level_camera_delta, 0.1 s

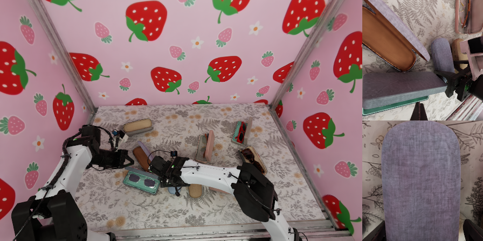R -14 782 314, -1 94 33, 100 -1 6, 82. L -195 662 337, 61 76 25, 79 -57 -20, 0. Camera 805, 1 76 65, 100 -2 0

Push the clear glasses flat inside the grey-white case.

R501497500500500500501 L503500502500500500500
